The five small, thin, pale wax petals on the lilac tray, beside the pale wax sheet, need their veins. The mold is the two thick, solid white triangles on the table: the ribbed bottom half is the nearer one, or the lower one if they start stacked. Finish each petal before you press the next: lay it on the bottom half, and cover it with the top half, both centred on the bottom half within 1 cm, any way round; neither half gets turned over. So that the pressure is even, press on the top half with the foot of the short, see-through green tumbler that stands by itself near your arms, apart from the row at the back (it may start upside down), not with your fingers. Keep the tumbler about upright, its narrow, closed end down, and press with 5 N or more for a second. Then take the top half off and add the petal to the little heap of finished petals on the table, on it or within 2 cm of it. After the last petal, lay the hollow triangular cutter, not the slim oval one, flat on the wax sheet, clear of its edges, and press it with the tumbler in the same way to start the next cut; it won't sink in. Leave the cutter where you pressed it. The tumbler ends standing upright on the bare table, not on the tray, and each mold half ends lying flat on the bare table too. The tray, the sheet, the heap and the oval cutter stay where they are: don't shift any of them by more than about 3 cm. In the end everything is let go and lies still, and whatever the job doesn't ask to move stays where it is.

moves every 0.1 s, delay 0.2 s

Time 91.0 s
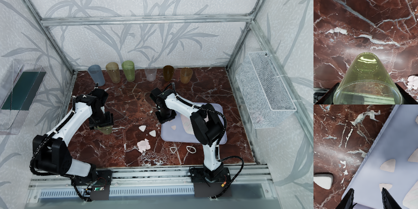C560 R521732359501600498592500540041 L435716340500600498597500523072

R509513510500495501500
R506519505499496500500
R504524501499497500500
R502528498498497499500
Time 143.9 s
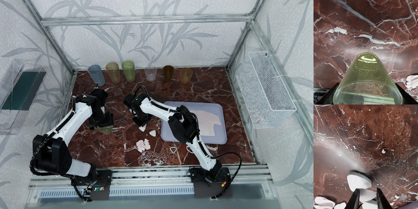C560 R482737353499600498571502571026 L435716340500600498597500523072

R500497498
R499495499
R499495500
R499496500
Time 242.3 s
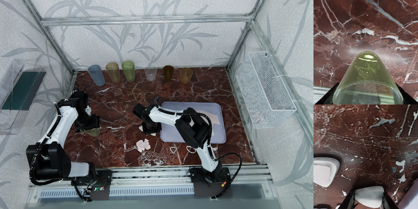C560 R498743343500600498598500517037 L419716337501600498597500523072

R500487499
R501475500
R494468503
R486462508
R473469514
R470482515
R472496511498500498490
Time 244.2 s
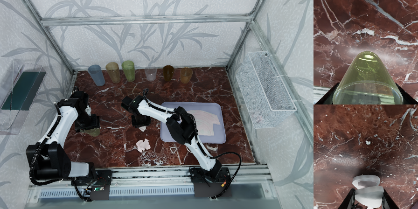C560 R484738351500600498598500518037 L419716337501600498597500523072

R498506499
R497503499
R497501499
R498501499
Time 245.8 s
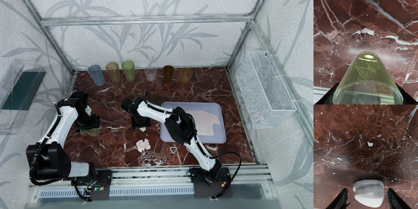C560 R483740351500600498598500517058 L419716337501600498597500523072

R501493500
R502484500
R502476500
R500468500
R507469500
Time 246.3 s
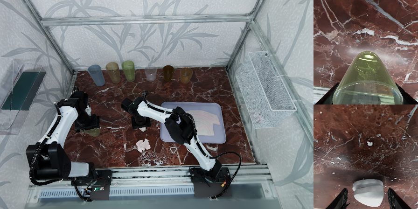C560 R483738351501600498598500517058 L419716337501600498597500523072

R516472498
R536472495
R550466494
R559466498502499503500 L508500502
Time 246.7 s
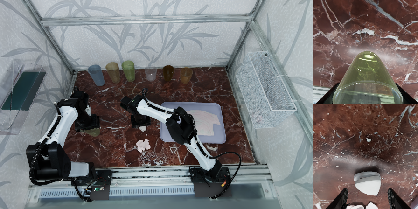C560 R486736349503600496598498517058 L419716337501600498597500523072

R557472503504499505500 L515500503
R555483502504497505500 L536500506
R554490501504496504500 L553500510
R553492501504496504500 L563499514
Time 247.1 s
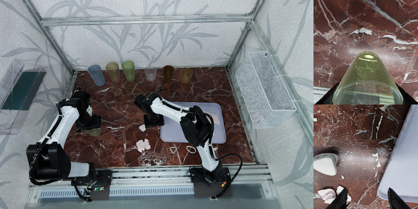C560 R507730347504600494599497514058 L423716337500600498598500521072

R553490502505496505500 L565500516500494500490
R541491503505496505500 L564500516501492500490
R530493504505495504500 L565500516501492500490
R513493505504495504500 L565500516501492500490
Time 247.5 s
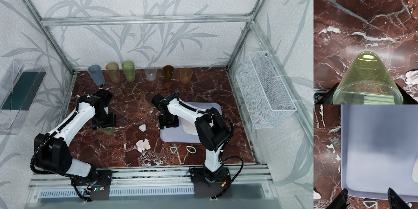C560 R526730346503600494599498513058 L445716340500600497599501516072

R504494504504495503500 L566501516501492500490
R500492503503496503500 L566501514500493500490
R499491503503497503500 L565502512500493500490
R500491502503498503500 L550503509499493501490
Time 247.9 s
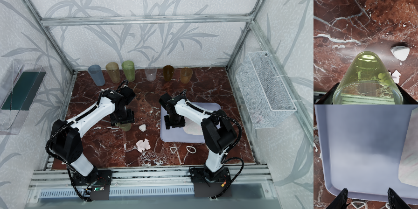C560 R529731346502600495599499516058 L470716346501600499598499518072

R500491502503498503500 L536504505498494502490
R500492501502498502500 L515515500497495502490
R500495501 L503524499497496502490
L498527498498497502490
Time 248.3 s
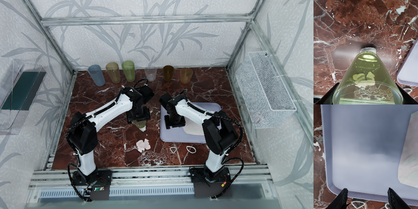C560 R529729347500600498598500518058 L483716349502600500598498519072

L499526500498497502490
L501522502
L502521503
L500518501
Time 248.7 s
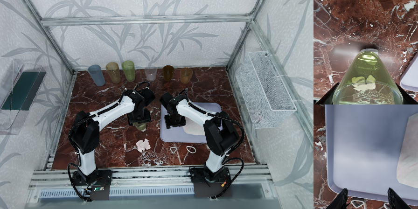C560 R529729347500600498598500518058 L483722348500600499598500521072

L500514501
L500511501
L500510500
L500510500
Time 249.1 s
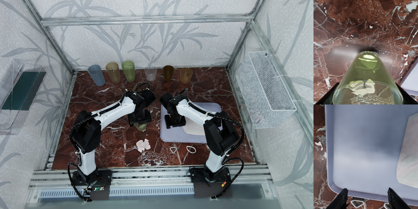C560 R529729347500600498598500518058 L483724348501600499598500522072

L500510500
L500509500
L499509500
L499509499
L499509499
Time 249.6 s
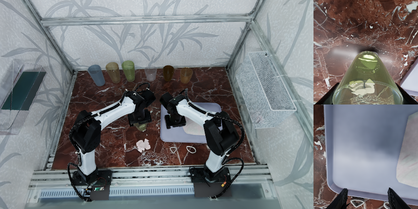C560 R530729347500600498598500518058 L483724348500600499597500523072

L499509499
L499509499
L499509499
L499509499
L499509499
L496519496496500504490
L493530493493500507490
L493530493493500506490
L493529493493500506490
L493529493493500506490
L493529493493500506490
L493529493493500506490
L493529493493500506490
L493529493493500506490
L493529493494500506490
L493529493493500506490
L493529493493500506490
L493529493493500506490
L493529493493500506490
L495517496496500504490
L498505498498500502490
L498498499499500501490
L499491499
L490483496
L481475492
L468476484
L457477476
L454478471
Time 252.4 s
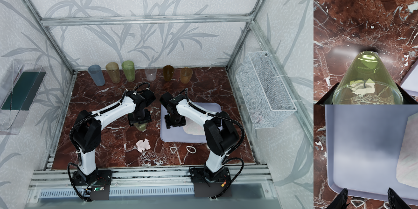C560 R529729347500600498598500518058 L480724347499600497597501524072

L469480480502503499490
L478484476502500498490
L483489469502497499490
L482492459502493499490
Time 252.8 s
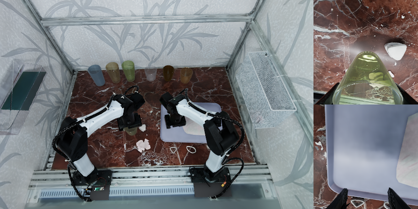C560 R529729347500600498598500518058 L468721338498600496597502526072

L488489470503493498490
R496500501 L494489471504492497490
R491500501 L496492468503491498490
R488500501 L494495459502489498490
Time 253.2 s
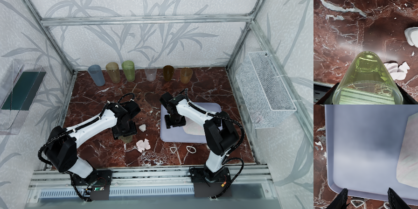C560 R529729347500600498598500518058 L464721328499600497595502531072

R490500500 L496493467502491498490
R479500499 L496492472502490498490
R468500500 L497493472502490498490
R463500501 L495495471501491499490
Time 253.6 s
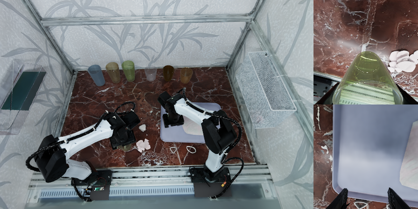C560 R526729348500600498598500518058 L463722317499600497593502537072

R461500501 L496501480501493499490
R462500500499503500500 L497507491501495498490
R465500500499503499500 L497511497501496499490
R463500499499503499500 L500510499
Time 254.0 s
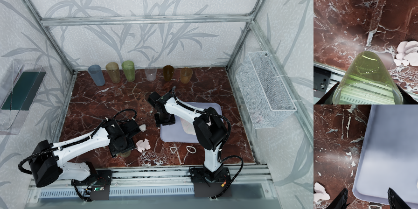C560 R512729350500600499598501520058 L462724310498600497591503542072

R462500499499503499500 L502508501502499497490
R465500499499503499500 L502506502
R465501498499502499500 L501505501
R465501498498502498500 L502503501
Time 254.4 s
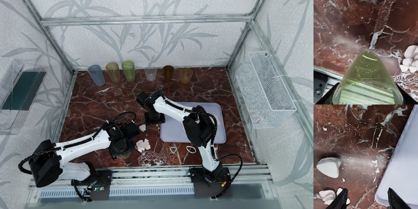C560 R497729352499600500598501519058 L462729309499600498590502544072

R466501498498502498500 L502504501
R471506497498502498500 L501503501
R480510494497502498500 L500503500
R490510494497502497500 L501503500
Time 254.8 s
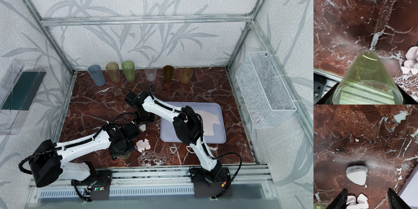C560 R486729353498600500598502519058 L462729309499600498590502544072

R497512495498502498500 L500503500
R500513495 L500503500
R500514495 L500503500
R500516495 L500503500
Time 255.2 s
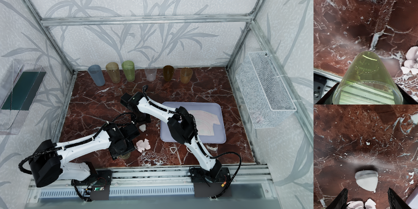C560 R483732352500600499598500518058 L462729309499600498590502544072

R499515496 L501503500
R498514496 L501503500
R499512496 L500503500
R499513496 L500503500
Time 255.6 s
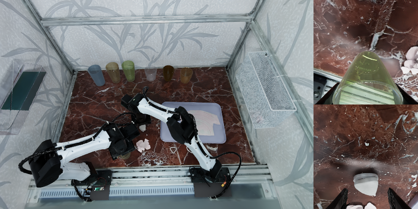C560 R484735352500600499598500518058 L462729309499600498590502544072

R499515495 L501503500
R500514495 L500503500
R500512495 L501503500
R500509495 L500503500
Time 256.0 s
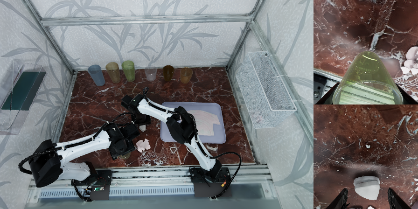C560 R484737352500600499598501517058 L462729309499600498590502544072

R500507495 L500503500
R500507495 L501503500
R500507495 L501503500
R500506495 L501503500
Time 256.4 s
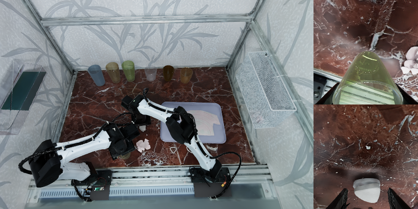C560 R484738352500600499598500517058 L462729309499600498590502544072

R500504497 L500503500
R500502498 L500503500
L500503500
L501503500
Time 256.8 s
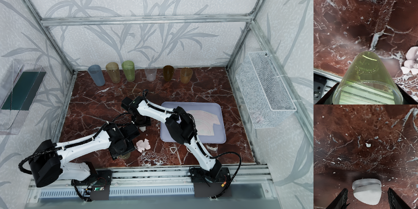C560 R484739351500600498598500517058 L462729309499600498590502544072

L501503500
L501503500
R501500500500500500465 L501503500500500499524
R500500500500500500465 L500503500500501499524
R500500500500500500481 L501502500500501499519
R500499500500500500488 L500497500
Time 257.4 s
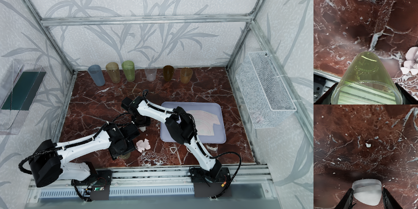C560 R484739351500600498599500517037 L462731309499600498590501544093

R500499500500500500488 L500495500
R500499500500500500488 L500495500
L500496500
L499496500
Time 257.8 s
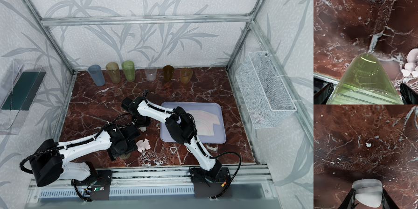C560 R484739351500600498599500517037 L462731310500600499590501544094

L499496500
L499497500
R500492500 L500485500
R500484500 L500474500
R506479498 L500464500
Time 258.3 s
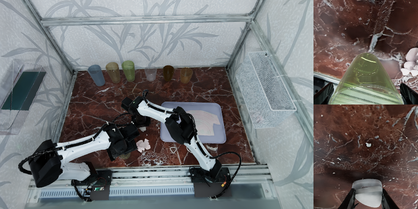C560 R484739351500600498599500517037 L462730310500600498590501544094

R511476495 L498463498
R528473487 L488471499498500503500
R542466479 L480478502498500504500
R537475483503499503490 L462489513498500504500
